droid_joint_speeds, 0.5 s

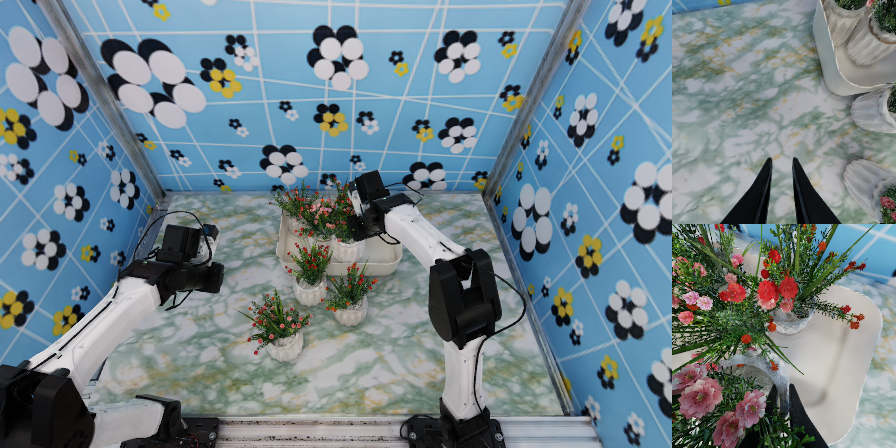R joints 22 115 97 -41 0 0, 472 -116 146, 48 19 -86, 37 -93 0, 12. L joints -10 73 53 -37 0 0, 321 247 153, 53 -9 -84, -17 -99 -1, 23. Camera -121 -57 882, 64 1 -77, 1 -100 -1

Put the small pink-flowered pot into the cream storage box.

[0.00, 0.07, -0.30, 0.37, 0.00, 0.00, 1.00, 0.00, 0.00, 0.00, 0.00, 0.00, 0.00, 0.75]
